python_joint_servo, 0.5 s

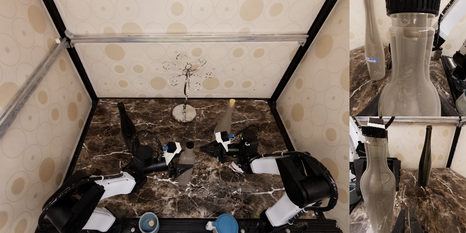R joints 15 95 32 57 -73 -5, 278 -65 187, 4 100 -2, 100 -4 -1, 7. L joints -39 80 23 50 40 0, 227 4 188, 23 -97 -11, -96 -24 10, 64. Camera -127 54 899, 63 0 -77, 1 -100 0
right.servo_j([0.268, 1.659, 0.559, 0.996, -1.270, -0.084])
right.gripper.move(0.007)
left.servo_j([-0.676, 1.402, 0.395, 0.866, 0.697, 0.002])
left.gripper.move(0.064)

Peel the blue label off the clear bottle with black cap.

right.servo_j([0.278, 1.690, 0.567, 1.055, -1.271, -0.044])
left.servo_j([-0.669, 1.394, 0.428, 0.947, 0.756, 0.010])
left.gripper.move(0.023)
